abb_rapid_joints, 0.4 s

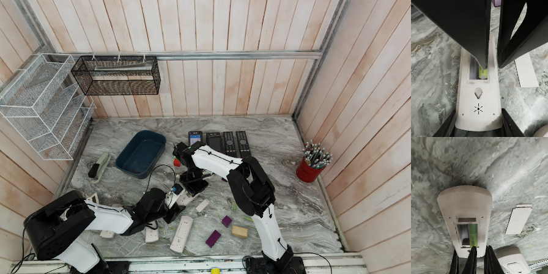R joints 42 121 95 -65 -11 90, 270 -14 46, -16 13 -98, -74 -68 3, 13. L joints -47 92 23 29 1 1, 241 41 15, 50 -58 -64, -75 -66 0, 48. Camera -138 -68 891, 64 -1 -77, -2 -100 -1
T_ROB_R: MoveAbsJ [42.3,121.3,94.9,-65.2,-11.1,89.9], vmax, fine, tool0;
T_ROB_R: g_MoveTo 13.0;
T_ROB_L: MoveAbsJ [-46.8,91.8,22.8,29.5,1.1,0.5], vmax, fine, tool0;
T_ROB_L: g_MoveTo 48.4;

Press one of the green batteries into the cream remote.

T_ROB_R: MoveAbsJ [43.1,120.9,95.0,-61.6,-11.1,90.4], vmax, fine, tool0;
T_ROB_R: g_MoveTo 13.9;
T_ROB_L: MoveAbsJ [-46.7,92.0,22.8,29.7,0.5,0.0], vmax, fine, tool0;
T_ROB_L: g_MoveTo 41.2;
